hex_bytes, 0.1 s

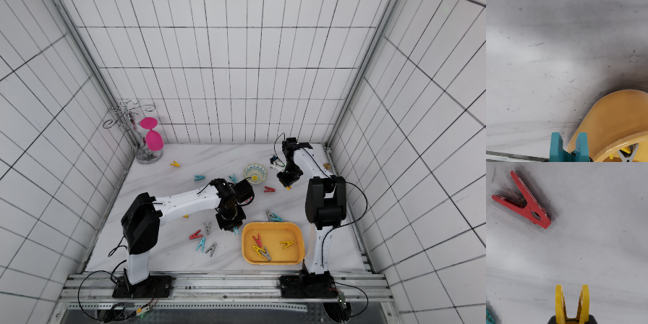R 200 790 532, -3 100 6, 80 -1 60, 16. L -33 796 326, 15 98 -12, 92 -9 38, 16. Camera 887, 0 77 64, 100 0 0

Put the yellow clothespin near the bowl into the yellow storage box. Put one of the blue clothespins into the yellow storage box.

800800800800800800FFF800800800800800800FFF
